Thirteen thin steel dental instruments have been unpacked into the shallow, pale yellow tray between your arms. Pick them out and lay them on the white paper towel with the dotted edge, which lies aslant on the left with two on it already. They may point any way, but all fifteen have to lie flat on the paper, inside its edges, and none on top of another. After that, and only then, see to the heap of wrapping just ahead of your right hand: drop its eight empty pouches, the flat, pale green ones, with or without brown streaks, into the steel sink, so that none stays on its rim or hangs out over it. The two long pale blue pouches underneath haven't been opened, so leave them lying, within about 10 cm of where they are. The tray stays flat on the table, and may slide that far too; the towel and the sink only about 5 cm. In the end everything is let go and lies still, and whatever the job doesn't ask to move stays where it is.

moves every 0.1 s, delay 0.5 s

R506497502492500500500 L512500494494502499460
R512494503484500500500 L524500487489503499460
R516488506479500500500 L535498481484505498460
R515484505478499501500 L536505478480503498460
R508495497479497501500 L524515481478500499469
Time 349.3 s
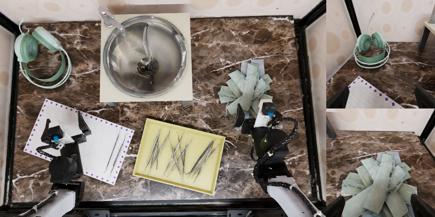C582 R568704281502546589600496499094 L408696271472519594596512526094

R507504490475497501500 L524518481476499499489
R508505489473497501500 L525517479475499500500
R507501493478497501500 L523510482479499500500
R504505492484497501500 L524506482480499500500
R499512487488497501500 L524507480479499500500
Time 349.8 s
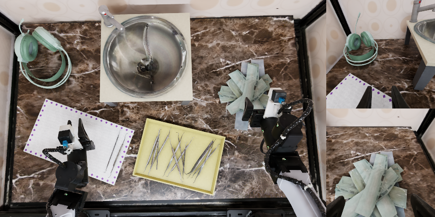C582 R575698286505561579600496497094 L422691266483530594598512514015

R497511489491497501500 L523505482482499500500
R497505495495498501500 L524504483482499500500
R498501498497498501500 L525506482480498500500
L522504485483499501500
R499498501 L525502485483499500500
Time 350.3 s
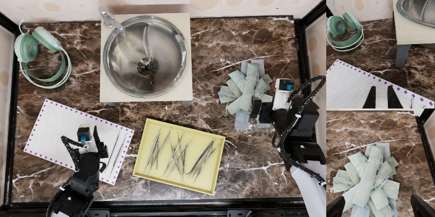C582 R578697284503576565600496499094 L436695260489554584599514504015

R499498502 L528503483481500500500
L527503485482501499500
L530502485482501499500
L530503483480502499500
L528503484482502500500
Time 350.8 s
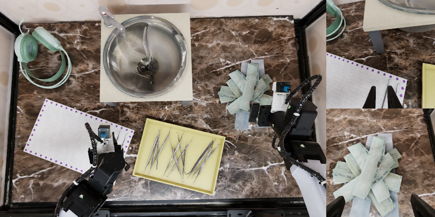C582 R577699282502579562600497501094 L448695255492570571599514497015

L530502484481502499500
L531503482480503500500
L528502484482502500500
L528502484482503500500
L524502483482502501500
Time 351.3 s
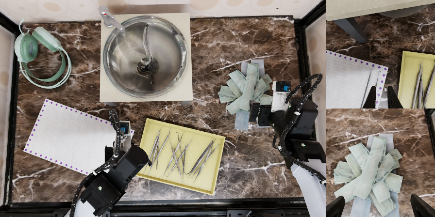C582 R577699283501579561600498501094 L463696252498583555599510489015

L523501485483502501500
L518501485486502501500
L512501485487502502500
L509501486489501502500
L509500488490501502500
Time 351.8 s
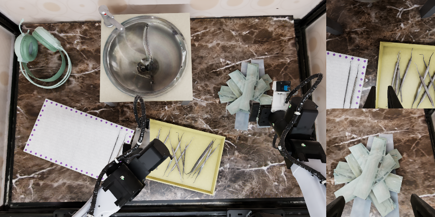C582 R577699283501579561600498501094 L477696249502593538598505482015

L507500489491501502500
L506499490492500502500
L505499491493500502500
L505499491493500502500
L504500491494501503500
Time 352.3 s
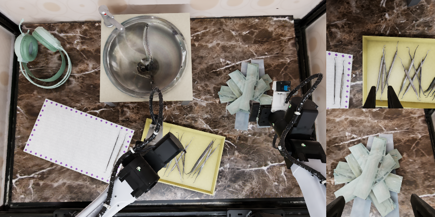C582 R577699283501579561600498501094 L484697247504597525598502478015

L501500492495500503500
L498500492496500503500
L497499493496499503500
L497498494497499503500
L497498494497499503500
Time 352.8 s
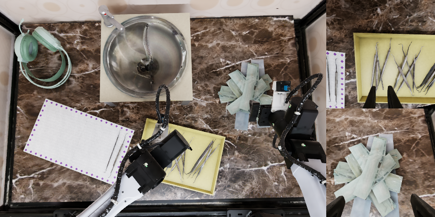C582 R577699283501579561600498501094 L488697246505598520597499477015

L497499494498499503500
L497499495498500502500
L497500496
L498500499
hold
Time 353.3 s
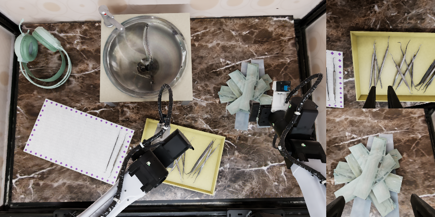C582 R577699283501579561600498501094 L488697245505598518597500476015

hold
hold
L503512503499505501500
L505525506497511501500
L508535508496515501500
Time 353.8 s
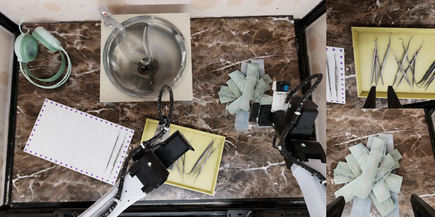C582 R577699283501579561600498501094 L487697244503599516597501476015

L508537508496517501500
L505529506497514500500
L503525505497513500500
L502522504498512500500
L501521504498511500500
L501520503498509500500
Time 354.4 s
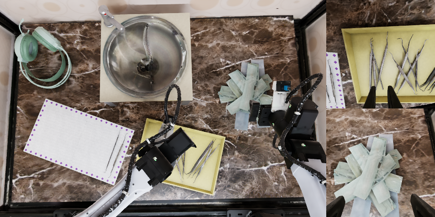C582 R577699283501579562600498501094 L490705245502599512594502467015

L499517502498508500500
L498515502498506501500
L497514501499505501500
L497514500499503500500
L497514501
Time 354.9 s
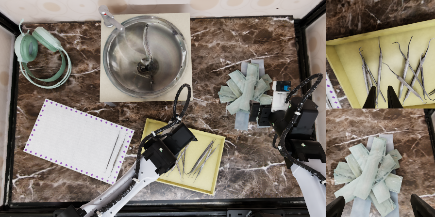C582 R577699283501579562600498501094 L492712247503600508589501455015

L496513500
L495511500
L495509500
L495508499
L495508499
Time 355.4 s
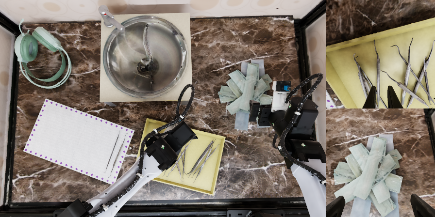C582 R577699283501579562600498501094 L493715247503600507587501451015

L496506499
L498503500
hold
hold
hold
